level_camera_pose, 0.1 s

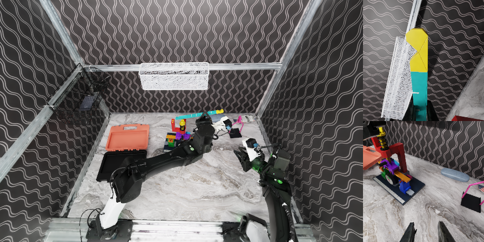R 253 648 374, -48 33 81, 86 -4 52, 28. L 104 547 514, 13 1 99, 32 95 -5, 14. Camera 870, -2 75 66, 100 3 0
R563662344452533581586496552028 L526637379513501599532595495014

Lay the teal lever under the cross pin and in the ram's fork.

L526637379513501599533594495000
